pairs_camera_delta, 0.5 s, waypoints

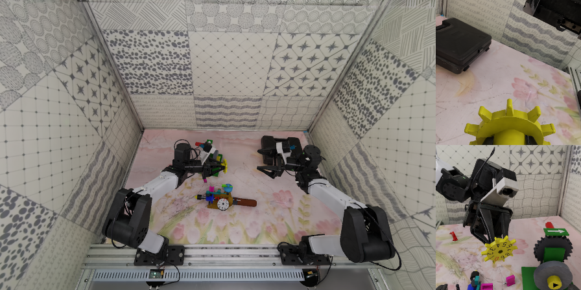R 178 61 734, -99 -14 9, 17 -75 64, 79. L 13 95 790, 97 2 26, 22 48 -85, 24. Camera 888, 2 -64 -77

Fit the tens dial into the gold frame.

R: position x=+0 y=+0 z=+0 rotation rx=+0.0 ry=+0.1 rz=+0.1 grip=+1 | L: position x=+68 y=-45 z=-48 rotation rx=+18.4 ry=+20.0 rz=+8.0 grip=-24
